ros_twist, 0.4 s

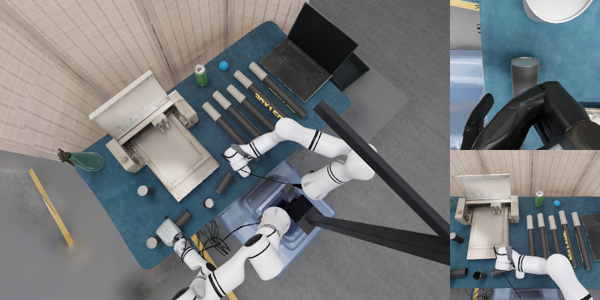R 298 -48 99, 47 36 -81, 2 -92 -40, 91, tips -29 75 133, -36 155 138, -36 83 85, -46 84 66, -63 80 59. L 244 459 91, 1 -17 -99, 100 9 0, 87, tips 9 76 133, 20 152 143, 23 80 81, 36 84 68, 53 80 60. Camera 188 199 1258, 15 -13 -98, -65 -76 0

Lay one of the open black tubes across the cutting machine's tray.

right_twist: {linear: {x: -0.002, y: 0.003, z: -0.003}, angular: {x: 0.01, y: 0.00, z: -0.03}}
right_gripper: {position: 0.087}
right_thumb: {thumb_x: 0.000, thumb_y: 0.000, thumb_z: 0.000}
right_index: {index_x: 0.000, index_y: 0.000, index_z: 0.000}
right_middle: {middle_x: 0.000, middle_y: 0.000, middle_z: 0.000}
right_ring: {ring_x: 0.000, ring_y: 0.000, ring_z: 0.000}
right_little: {little_x: 0.000, little_y: 0.000, little_z: 0.000}
left_twist: {linear: {x: 0.000, y: 0.000, z: 0.000}, angular: {x: 0.00, y: 0.00, z: 0.00}}
left_gripper: {position: 0.084}
left_thumb: {thumb_x: 0.000, thumb_y: 0.000, thumb_z: 0.000}
left_index: {index_x: 0.000, index_y: 0.000, index_z: 0.000}
left_middle: {middle_x: 0.000, middle_y: 0.000, middle_z: 0.000}
left_ring: {ring_x: 0.000, ring_y: 0.000, ring_z: 0.000}
left_little: {little_x: 0.000, little_y: 0.000, little_z: 0.000}
